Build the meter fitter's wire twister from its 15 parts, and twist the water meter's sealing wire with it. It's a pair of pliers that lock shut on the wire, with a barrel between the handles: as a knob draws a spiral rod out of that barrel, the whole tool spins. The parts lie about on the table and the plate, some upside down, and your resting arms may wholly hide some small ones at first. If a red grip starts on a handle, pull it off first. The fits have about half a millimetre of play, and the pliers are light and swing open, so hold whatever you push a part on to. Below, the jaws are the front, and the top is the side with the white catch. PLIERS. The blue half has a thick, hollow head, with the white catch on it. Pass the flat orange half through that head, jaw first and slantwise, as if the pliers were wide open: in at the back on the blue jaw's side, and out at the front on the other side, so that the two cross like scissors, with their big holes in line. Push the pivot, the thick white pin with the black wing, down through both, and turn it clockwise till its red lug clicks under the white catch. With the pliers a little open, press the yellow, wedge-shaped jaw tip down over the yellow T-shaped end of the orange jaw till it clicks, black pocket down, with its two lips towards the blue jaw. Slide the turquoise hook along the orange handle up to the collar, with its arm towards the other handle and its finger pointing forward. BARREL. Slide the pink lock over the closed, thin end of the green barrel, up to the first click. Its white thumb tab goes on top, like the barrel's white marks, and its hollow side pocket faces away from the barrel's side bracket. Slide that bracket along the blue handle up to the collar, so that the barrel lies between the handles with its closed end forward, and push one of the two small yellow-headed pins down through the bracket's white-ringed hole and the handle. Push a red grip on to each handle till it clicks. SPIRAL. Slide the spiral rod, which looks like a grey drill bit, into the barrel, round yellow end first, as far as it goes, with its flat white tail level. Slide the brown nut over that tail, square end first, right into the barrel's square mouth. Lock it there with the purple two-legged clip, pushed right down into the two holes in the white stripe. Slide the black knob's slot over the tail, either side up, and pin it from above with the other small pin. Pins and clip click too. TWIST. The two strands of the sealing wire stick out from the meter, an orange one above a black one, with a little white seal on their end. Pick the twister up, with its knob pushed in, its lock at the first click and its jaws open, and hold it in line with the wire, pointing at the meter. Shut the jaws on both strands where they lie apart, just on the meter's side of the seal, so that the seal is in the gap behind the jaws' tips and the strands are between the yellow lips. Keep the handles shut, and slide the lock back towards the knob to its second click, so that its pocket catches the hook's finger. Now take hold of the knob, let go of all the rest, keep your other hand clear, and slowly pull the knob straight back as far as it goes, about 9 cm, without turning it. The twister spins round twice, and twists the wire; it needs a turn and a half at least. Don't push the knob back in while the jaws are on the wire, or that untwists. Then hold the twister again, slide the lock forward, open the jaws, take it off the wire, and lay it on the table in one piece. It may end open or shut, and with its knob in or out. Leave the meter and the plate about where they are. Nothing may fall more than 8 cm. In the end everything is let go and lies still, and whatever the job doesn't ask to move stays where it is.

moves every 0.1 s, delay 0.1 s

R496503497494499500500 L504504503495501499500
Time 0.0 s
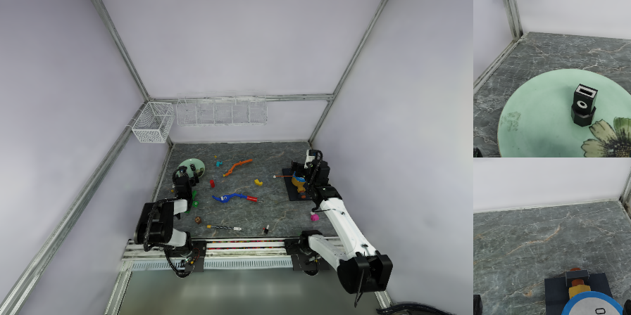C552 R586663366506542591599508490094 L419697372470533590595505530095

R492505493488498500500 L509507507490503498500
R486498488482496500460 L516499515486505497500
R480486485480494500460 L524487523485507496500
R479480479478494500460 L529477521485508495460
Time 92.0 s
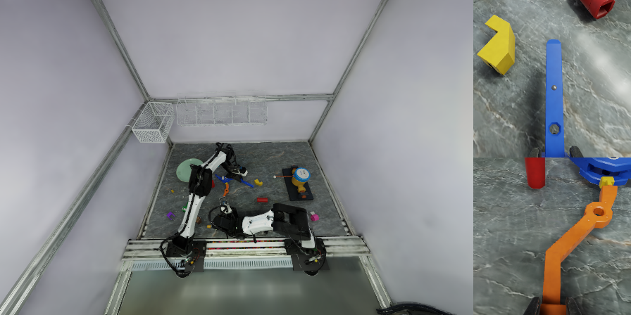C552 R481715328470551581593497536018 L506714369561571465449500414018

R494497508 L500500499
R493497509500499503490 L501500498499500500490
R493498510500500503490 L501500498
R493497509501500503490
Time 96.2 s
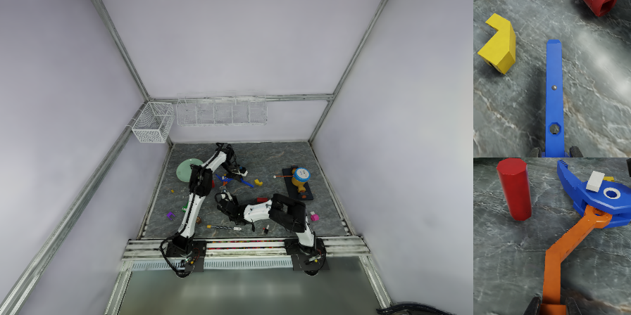C552 R481715345464550579590497543018 L506714369561571464449500414018

R504491505500495501490 L499498499
R504492503500495501490
R506493504500495501490 L500498501501500500490
R506492504500496501490
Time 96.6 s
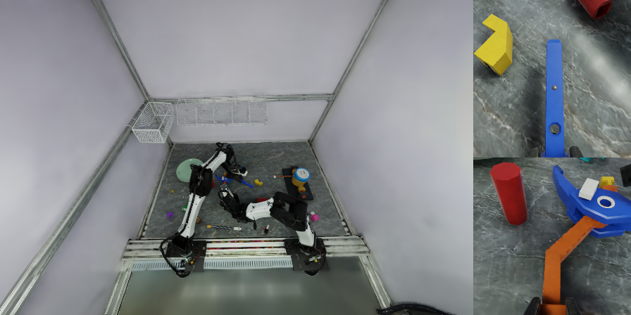C552 R482715347460550577588497547018 L506714369561570463449499414018

R505495503499498500490 L500498502
R504497502 L499498502502500500490
R504497502 L499498502
R504497501 L499499502
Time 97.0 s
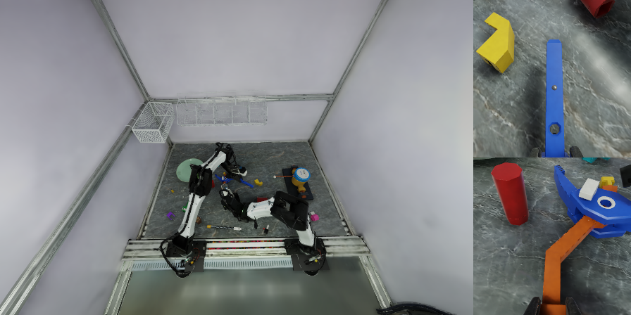C552 R482715347459550576587498548018 L505714369561570464450499414018

R504497501
R504497502
R504497502
R504497502
R503497501
R503497500
R503498499
R503498499
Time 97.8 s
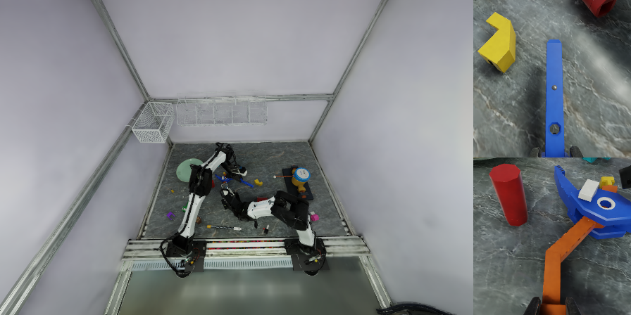C552 R482715348459551576587498549018 L505714369561571464450500414018

R502498500
R501498500
hold
hold
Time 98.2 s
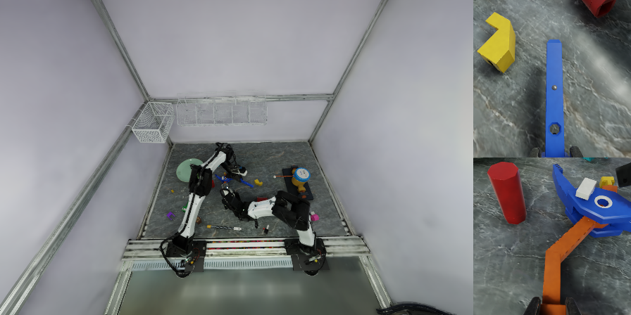C552 R483715348459551576587498549018 L505714369561571464450499414018

hold
hold
L500498501
L500498501
L500498501
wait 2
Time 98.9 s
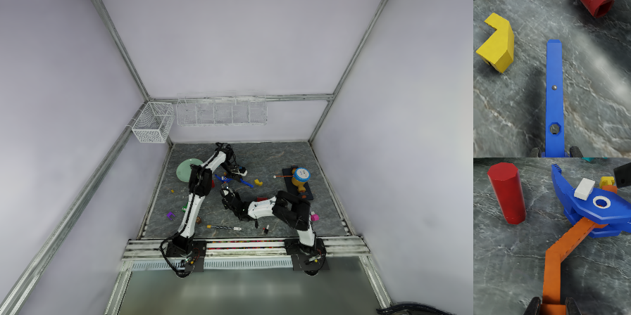C552 R483714348459551576587498549018 L505714369561571464450500414018

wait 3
R498502500 L500504501
R497504500501500503490 L500507502502500501490
R497504500 L500507502
R497507500501500503490 L500510501
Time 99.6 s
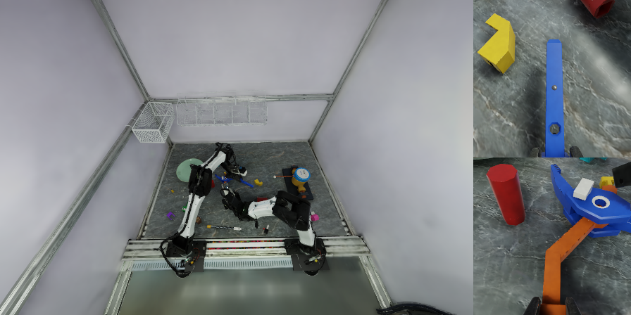C552 R483714348459550576587498549018 L505714369561571465450501414018

R497509501 L500512501
R497511501 L500514501
R497512501 L499514500
R497512500 L499513500
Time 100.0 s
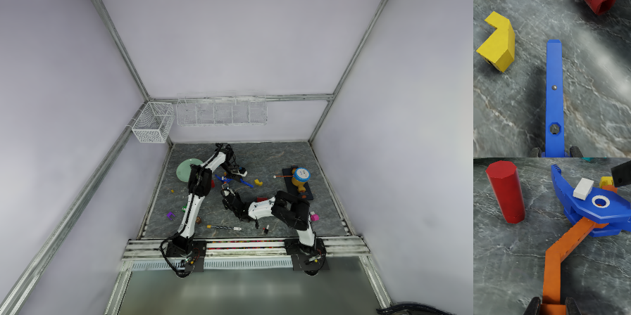C552 R483716347458550576587499549018 L505715369561571466450502414018

R498510500 L499511500
R498507501 L499509500
R498506501 L500508500
R497506501 L499508500
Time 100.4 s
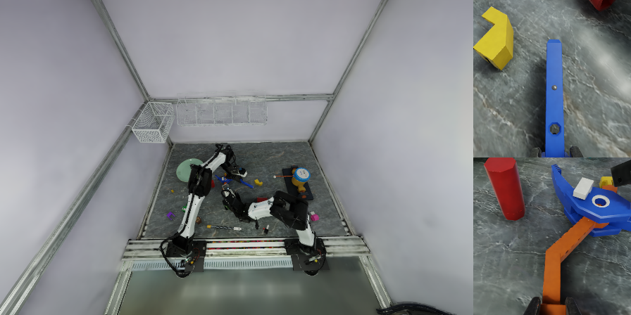C552 R483717347458550576587499549018 L505716369561571466450502414018

R497506501 L499507500
R497506501 L499507500
R498505501 L500506499
R499504500 L501504499
